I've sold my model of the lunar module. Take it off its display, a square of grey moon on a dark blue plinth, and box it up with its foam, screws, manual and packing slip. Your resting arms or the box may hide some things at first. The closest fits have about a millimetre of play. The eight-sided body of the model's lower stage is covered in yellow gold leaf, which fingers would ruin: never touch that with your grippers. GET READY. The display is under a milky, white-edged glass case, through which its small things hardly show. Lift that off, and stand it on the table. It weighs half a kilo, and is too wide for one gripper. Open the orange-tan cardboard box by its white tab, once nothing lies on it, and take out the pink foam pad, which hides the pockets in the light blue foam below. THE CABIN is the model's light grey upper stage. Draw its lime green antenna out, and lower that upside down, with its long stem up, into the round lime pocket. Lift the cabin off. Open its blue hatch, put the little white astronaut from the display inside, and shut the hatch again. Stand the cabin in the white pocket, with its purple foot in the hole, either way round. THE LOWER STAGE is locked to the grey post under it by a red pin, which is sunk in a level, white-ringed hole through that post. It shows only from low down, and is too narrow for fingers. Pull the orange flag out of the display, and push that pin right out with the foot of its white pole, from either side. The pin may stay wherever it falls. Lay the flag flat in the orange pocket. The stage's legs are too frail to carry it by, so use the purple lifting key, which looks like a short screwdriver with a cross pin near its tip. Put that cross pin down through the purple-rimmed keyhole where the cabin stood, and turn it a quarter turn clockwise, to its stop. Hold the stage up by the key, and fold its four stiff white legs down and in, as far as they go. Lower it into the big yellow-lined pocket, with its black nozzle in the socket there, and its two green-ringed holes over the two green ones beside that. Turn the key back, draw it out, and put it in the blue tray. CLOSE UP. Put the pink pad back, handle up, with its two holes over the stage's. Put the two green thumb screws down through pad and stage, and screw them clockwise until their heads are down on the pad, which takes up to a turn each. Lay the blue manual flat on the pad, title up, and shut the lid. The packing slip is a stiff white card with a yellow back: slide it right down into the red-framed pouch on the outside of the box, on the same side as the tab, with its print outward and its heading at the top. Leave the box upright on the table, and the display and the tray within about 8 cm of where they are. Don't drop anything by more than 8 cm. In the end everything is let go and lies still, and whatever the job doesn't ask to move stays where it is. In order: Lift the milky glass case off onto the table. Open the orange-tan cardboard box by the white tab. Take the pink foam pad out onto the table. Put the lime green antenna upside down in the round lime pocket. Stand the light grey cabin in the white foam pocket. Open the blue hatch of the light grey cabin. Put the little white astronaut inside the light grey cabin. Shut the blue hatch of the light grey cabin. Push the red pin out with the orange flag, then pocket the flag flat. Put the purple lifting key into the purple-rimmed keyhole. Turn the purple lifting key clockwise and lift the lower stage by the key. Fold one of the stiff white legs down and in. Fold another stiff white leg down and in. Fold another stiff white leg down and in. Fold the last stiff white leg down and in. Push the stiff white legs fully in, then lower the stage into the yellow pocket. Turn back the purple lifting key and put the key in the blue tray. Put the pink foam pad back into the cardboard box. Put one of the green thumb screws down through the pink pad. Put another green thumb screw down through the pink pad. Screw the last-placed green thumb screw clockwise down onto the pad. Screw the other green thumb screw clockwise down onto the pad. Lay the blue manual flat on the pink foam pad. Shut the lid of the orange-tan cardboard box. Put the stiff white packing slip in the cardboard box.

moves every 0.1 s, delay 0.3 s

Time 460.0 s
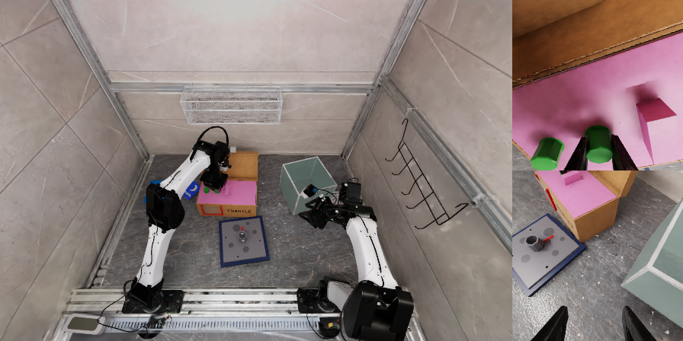C550 R546676353439565545561502579050 L459697389500600499594500466021

L500502500500566501500
L500502500500568501500
L500502500500569500500
L501502500500570500500
L501503499500571500500
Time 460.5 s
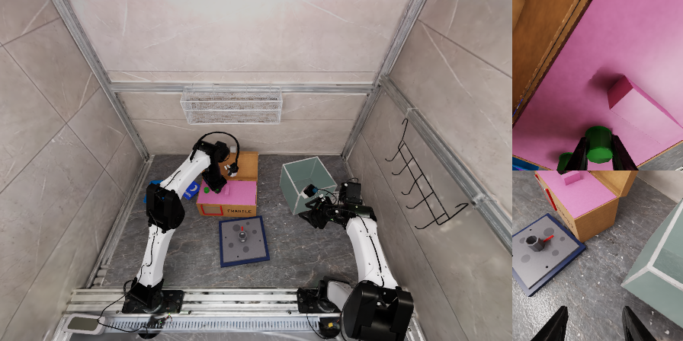C550 R546676353439565545561502579050 L459697389498600499556501417021

L500500500500500500500
L500500500500500500500
L500500500500495501500
hold
hold
